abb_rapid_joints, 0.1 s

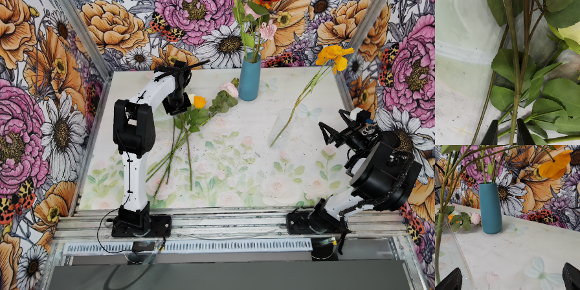R joints -41 88 20 66 -73 0, 318 -368 185, 85 53 0, 53 -85 -1, 95. L joints -16 128 109 -67 -6 -38, 442 196 72, 11 9 -99, 37 -93 -4, 19. Camera -160 22 888, 48 1 -88, -1 -100 -2
T_ROB_R: MoveAbsJ [-40.9,87.7,20.2,66.4,-72.6,-0.2], vmax, fine, tool0;
T_ROB_R: g_MoveTo 94.5;
T_ROB_L: MoveAbsJ [-15.6,128.3,109.4,-66.8,-6.1,-37.6], vmax, fine, tool0;
T_ROB_L: g_MoveTo 18.7;

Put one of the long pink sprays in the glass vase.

T_ROB_R: g_MoveTo 94.3;
T_ROB_L: MoveAbsJ [-14.9,129.9,107.5,-60.2,-5.0,-34.3], vmax, fine, tool0;
T_ROB_L: g_MoveTo 18.5;
